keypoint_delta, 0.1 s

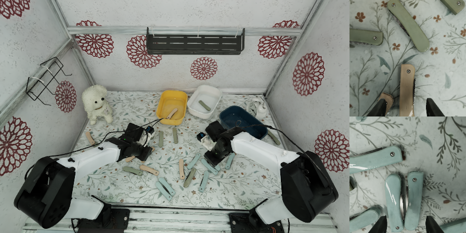R 169 735 344, -10 99 13, 77 -1 64, 46. L -147 742 393, 27 87 41, 83 1 -56, 45. Camera 792, -1 77 63, 100 1 0

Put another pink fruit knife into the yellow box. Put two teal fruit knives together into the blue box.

R501501499498500493505501499 L500500500504500497496500502
